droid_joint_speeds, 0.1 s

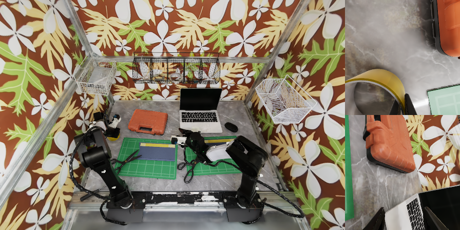R joints 43 108 43 48 6 -58, 365 18 97, 77 56 -31, 51 -24 82, 49. L joints 26 111 72 -32 17 37, 398 441 40, 40 -13 -91, -26 -97 2, 7. Camera -115 68 878, 63 -1 -78, 0 -100 1

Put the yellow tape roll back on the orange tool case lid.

[0.05, -0.70, 0.02, -1.38, 0.29, 1.23, 0.49, 0.01, -0.33, 0.32, -0.69, 0.01, 0.01, 1.00]
